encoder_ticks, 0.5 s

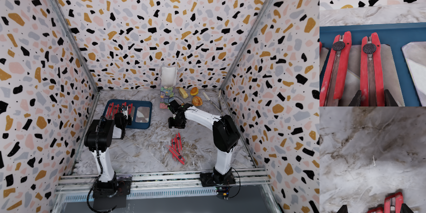R joints 32 111 83 -53 -2 36, 333 -92 64, 12 10 -99, -6 -99 -11, 60. L joints -6 117 44 48 3 3, 483 245 30, 89 -15 -44, -17 -99 -1, 28. Camera -113 73 882, 61 -8 -79, -9 -100 3
2409,3307,2988,1445,2030,2454,60,1981,3385,2549,2590,2081,2081,28

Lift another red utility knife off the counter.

2406,3280,2960,1347,2034,2417,60,1993,3393,2539,2614,2074,2078,0
